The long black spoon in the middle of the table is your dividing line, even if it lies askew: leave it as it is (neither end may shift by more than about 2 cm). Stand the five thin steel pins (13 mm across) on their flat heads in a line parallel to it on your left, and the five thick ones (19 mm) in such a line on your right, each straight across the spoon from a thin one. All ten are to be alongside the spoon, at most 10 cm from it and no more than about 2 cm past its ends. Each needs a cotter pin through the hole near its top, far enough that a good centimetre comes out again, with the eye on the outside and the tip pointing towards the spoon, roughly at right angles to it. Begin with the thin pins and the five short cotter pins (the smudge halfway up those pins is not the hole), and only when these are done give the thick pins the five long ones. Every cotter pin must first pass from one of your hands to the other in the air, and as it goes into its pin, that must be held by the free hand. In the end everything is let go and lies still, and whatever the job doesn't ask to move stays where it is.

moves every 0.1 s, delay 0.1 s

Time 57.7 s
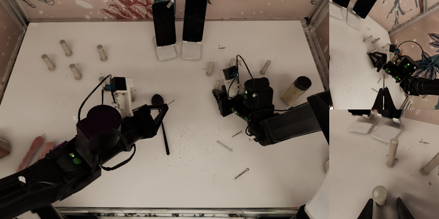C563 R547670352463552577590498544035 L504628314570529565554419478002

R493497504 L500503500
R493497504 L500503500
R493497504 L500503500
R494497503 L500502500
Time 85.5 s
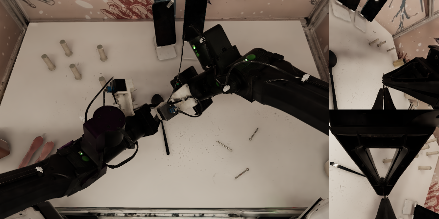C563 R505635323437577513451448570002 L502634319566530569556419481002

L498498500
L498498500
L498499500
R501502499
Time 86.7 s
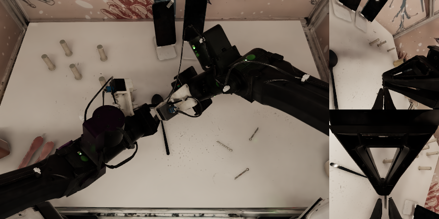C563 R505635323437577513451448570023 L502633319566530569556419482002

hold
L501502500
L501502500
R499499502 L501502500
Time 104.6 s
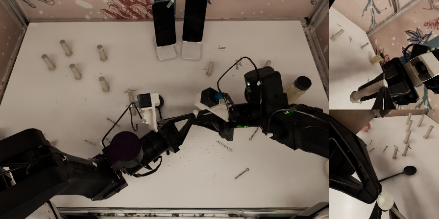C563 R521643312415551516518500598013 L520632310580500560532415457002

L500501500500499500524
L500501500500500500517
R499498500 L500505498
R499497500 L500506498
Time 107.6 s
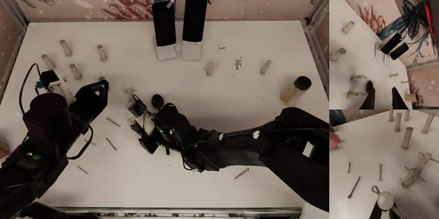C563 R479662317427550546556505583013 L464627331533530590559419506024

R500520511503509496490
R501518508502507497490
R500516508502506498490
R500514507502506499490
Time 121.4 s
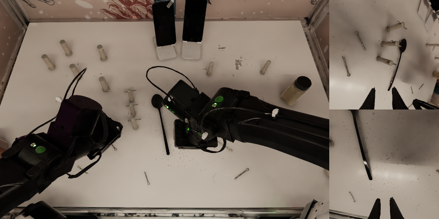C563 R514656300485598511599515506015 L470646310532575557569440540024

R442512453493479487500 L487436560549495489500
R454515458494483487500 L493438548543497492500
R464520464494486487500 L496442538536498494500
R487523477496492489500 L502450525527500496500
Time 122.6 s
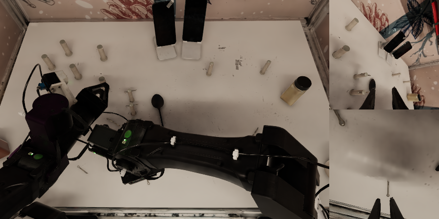C563 R487665283497600501594503533015 L464630330532533589559420508024

R507505497499499497500 L501494501
R504503498 L501498500
R503501499
hold
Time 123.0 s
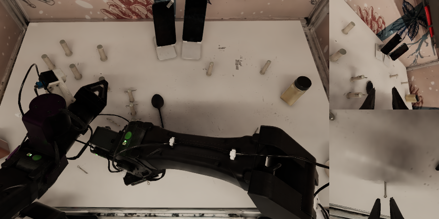C563 R488667282499600500594501533015 L464627331532530590559419506024

hold
hold
R500507501500499500509
R499516501500499500509
R499519501500499500505
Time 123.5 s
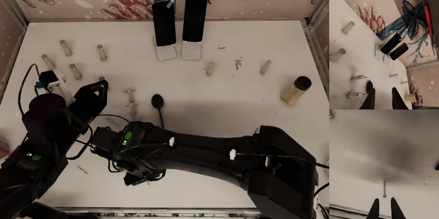C563 R489667282500600500594500534021 L464627331533530590559419506024

R497520501
R495515501
R493511502501500503500
R493507502501500503500
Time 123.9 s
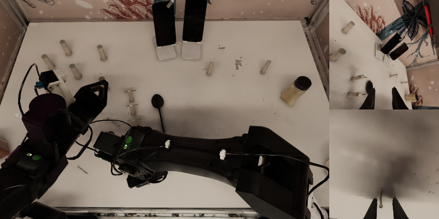C563 R490673282502600499594498534024 L464627331533530590559419506024

R494504502
R495503502
R496502501
R496502501
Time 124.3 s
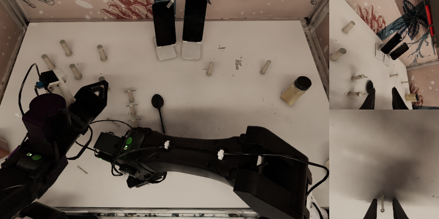C563 R490674282501600499594499535024 L464628330533530590559419506024

R497502501
R497501501
R498501500
R498501500
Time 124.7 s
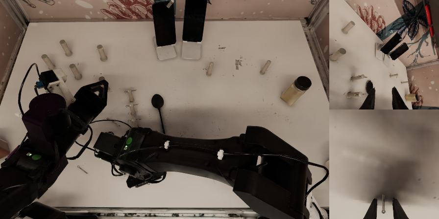C563 R489674282500600500594500535024 L464627331533530590559419506024

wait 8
R499501501500500501476
R499501501500500501476
R499501500500500500492
hold
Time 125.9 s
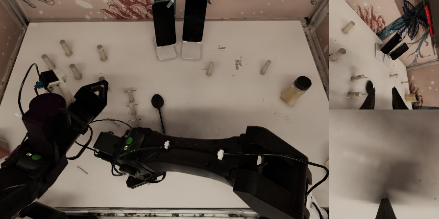C563 R489674282500600500594500535002 L464627331533530590559419506024

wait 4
R501489499
R502478499
R508461513499512506499
R513445527498523512499
R521436543496538520499
R526431556496547525499
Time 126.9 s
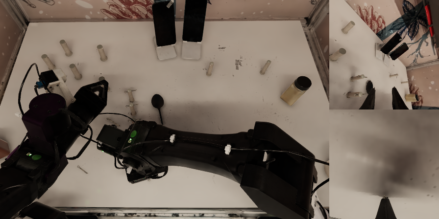C563 R491670286495600498597505524002 L464627331533530590559419506024

R526436557494551529499 L511501494500504500500
R521443555493550530499 L523503488500508500500
R518446552492548532499 L546507475500517500500
R516445553492546533499 L565512464499524500500
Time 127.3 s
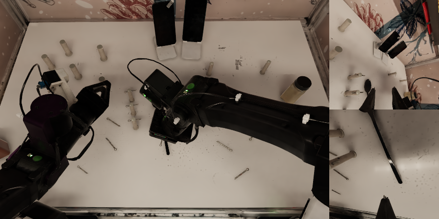C563 R502655307472596504592528471002 L468627329537529588558419502024

R511444546493540532499 L569516459499526501500
R506444539494534530499 L565519460499524501500
R495452518496523523499 L550519474499517501500
R488461501498513516499 L538518486499511501500
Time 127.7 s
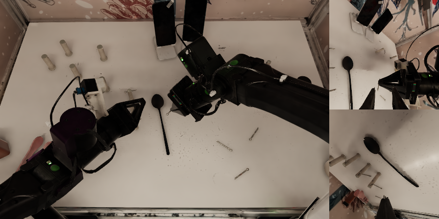C563 R508645323451586514561545435002 L490629317561530573557419486024

R487469491499506510499 L524514500500505500500
R491474491501503507499 L519508509
R496476494502502506499 L517502513503501498500
R498476496503501505499 L518497514504501497500
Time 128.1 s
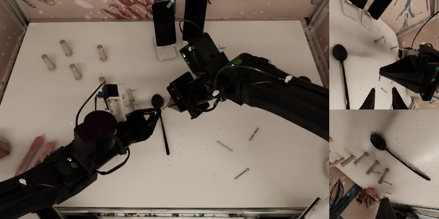C563 R505643323447583515552547429002 L498636316565534568558420485024

R499476496503500505499 L513495509504501497500
R499476496503500505499 L508495504503501498500
R499479496503500504499 L505495500503500498500
R499487497 L504497499
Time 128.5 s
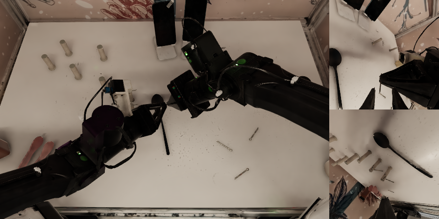C563 R505639323444581517550550429002 L501635319565532569557419484024

R499497497 L503498499
R500503499 L503500499
R500504500 L502501499
R501504500 L501503499
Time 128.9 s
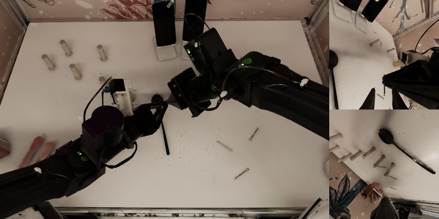C563 R505636323443580519549552430002 L502634319566530569555419482024

R501504500 L499504500
R501504500 L499504500
R501504500 L499504499
R501504500 L499503499
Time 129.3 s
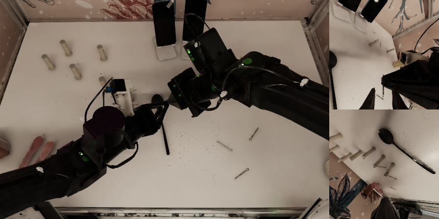C563 R505636323443580519549552430002 L502634319566529569555419482024

R501503500 L499503499
R500503500 L499503499
R500503500 L499502498499501501476
R500503500 L499501498499501501476
R500502500 L499501498499501501491
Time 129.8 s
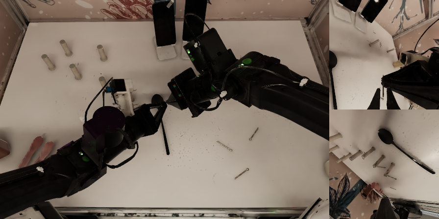C563 R505636322443580518549551430002 L502634319566529569556419482006

hold
hold
hold
hold
hold
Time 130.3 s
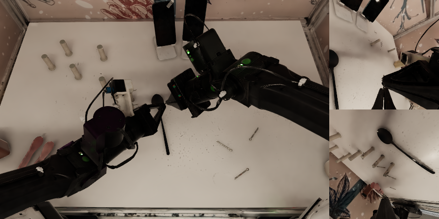C563 R504636322443580518550551430002 L502634319565530569556419483002

hold
hold
hold
R501500501501500500534
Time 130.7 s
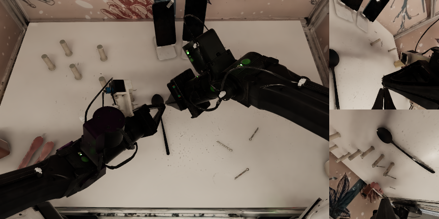C563 R504636322443580517550551430002 L502634319565531569556419483002

R501500501501500500534
R501500501501500500522
hold
L499500502
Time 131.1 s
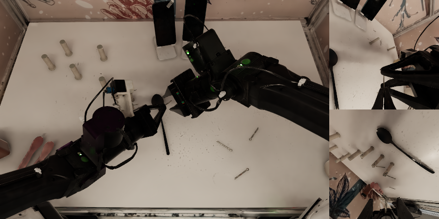C563 R504636322443580517550551430035 L502634318567531568556419482002

L499500502
L499500502
hold
R510497507
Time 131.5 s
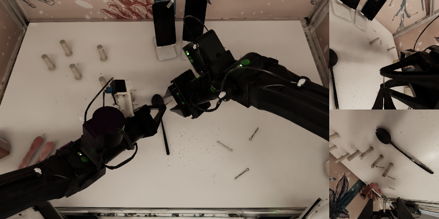C563 R505637322443581517550550430035 L502634318567531568556419482002

R520496514
R535500523507492500500
R546504528514484500500
R544510525523474500500
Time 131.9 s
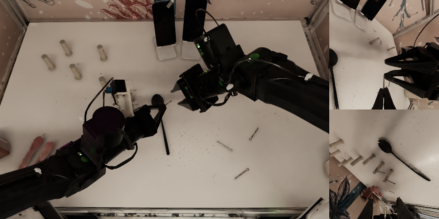C563 R512638328444581520551552432035 L502634318567531568556419482002

R537511522530466500500
R528507523537461501500
R523501526543458501500
R522501529546458500500
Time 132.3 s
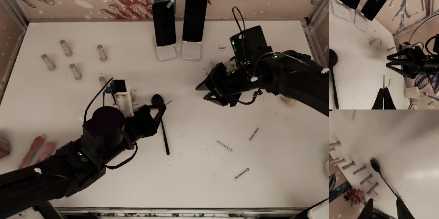C563 R529646335442578523567561459035 L502634318567530568556419482002

R524504530547459498500
R525508531548460496500
R525511530548460495500
R525511529549461493500
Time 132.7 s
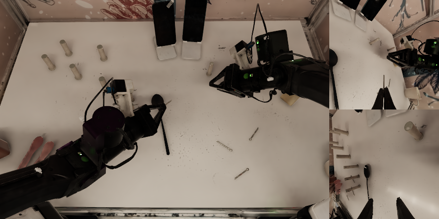C563 R541651344436571531576564511035 L502634318567530568556419482002

R525509529551462492500
R525509529552463490500
R525509529553464489500
R520511528549467489500
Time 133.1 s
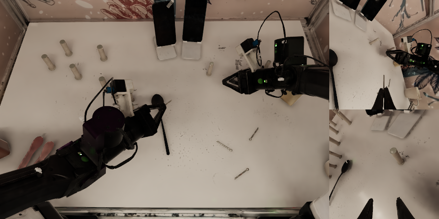C563 R554659354432562540569535563035 L502634318567530568556419482002

R515513527546469490500
R500511522534477494500
R489506519524484498500
R487496515516489501500
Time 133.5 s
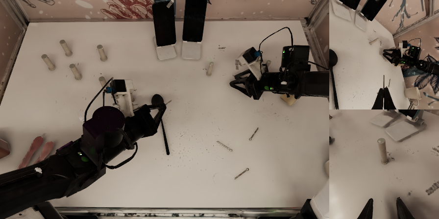C563 R560668359431558543557508581035 L502634318567530568556419482002

R488489511511492503500
R489487508508494504500
R490488505505495504500
R491489504504496504500
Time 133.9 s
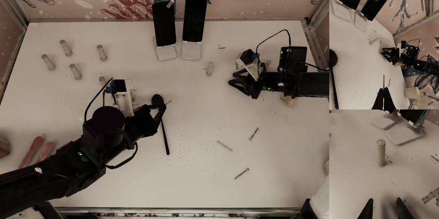C563 R559669361430555545554499584035 L502634318567530568556419482002

R491490503503496505500
R492492502502497504500
R494495501501498503500
R497499500
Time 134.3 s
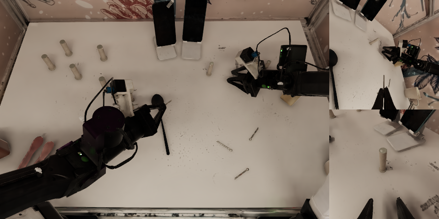C563 R557666362427552545551498586035 L502634318567530568556419482002

hold
hold
hold
hold
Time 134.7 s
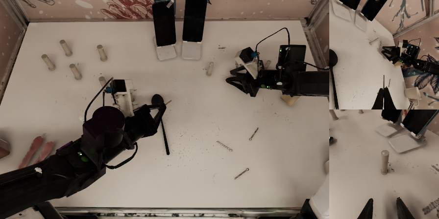C563 R556666362426551544550498587035 L502634318567530568556419482002

hold
R494502509499503500500 L503494495500502500499
R486503518499505500500 L505489489500504500499
R477506521499504499500 L506485486500506500499
R472508520499503498500 L508482485500507500499
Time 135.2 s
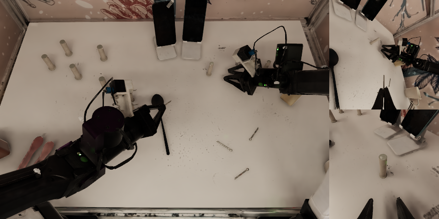C563 R553666364425550544551500586035 L502633318567531568556419482002

R476508516500502498500 L508487488500507500499
R481507514 L507494490500506501499
R489506512500502498500 L505499492499504501499
R492504511500503498500 L505498493500504501499
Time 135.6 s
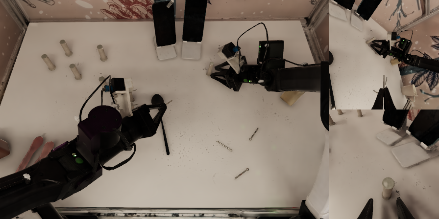C563 R544668368424550542549501587035 L502630316568530567555419480002

R495503509501502498500 L505497493500504501499
R496504506501502498500 L505497494500504500499
R499504505501502498500 L504496495
R501504505501502498500 L503495497
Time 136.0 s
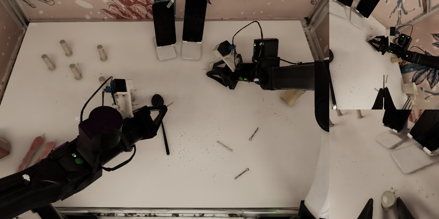C563 R541669370424550542549501587035 L503631315569531565555419479002

R503502505501502497500 L502496498
R503502505501502497500 L502497499
R503502504501503497500
R503504502500502497500
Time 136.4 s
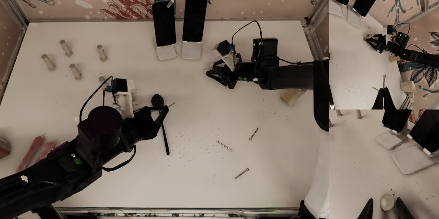C563 R541668371424549542549500587035 L504629314571530564554419478002

R503504501
R501503500
R501502500
hold
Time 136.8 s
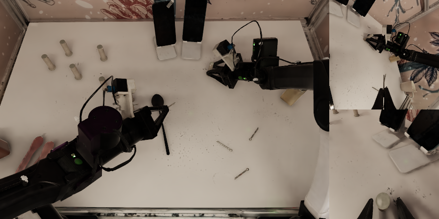C563 R542669371426551544551499586035 L504629314571530564554419478002

hold
hold
hold
hold
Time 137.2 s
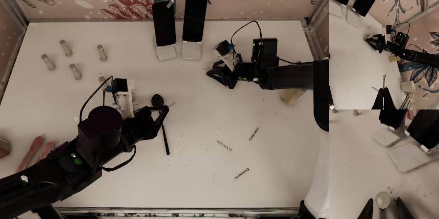C563 R542669371426551544551500586035 L504629314571530564554419478002

hold
R499500500501500501465
R499500499501500501465
R499500500501500501486
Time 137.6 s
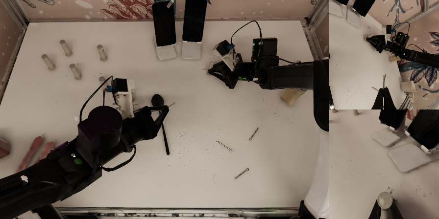C563 R542669371426552544551499586014 L504629314571530564554419478002

R500500499500500501488
R500500499500500501488
R500500499500500500488
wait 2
R500488499
R500475498
R493456483500501500490
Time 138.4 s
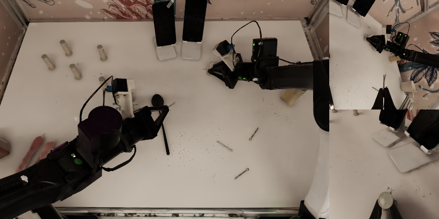C563 R542669371426551544551499586013 L504629314571530564554419478002

R486438468500502500490
R475433446501503500490
R467439435502504500490 L501500499
R467454427500505500490
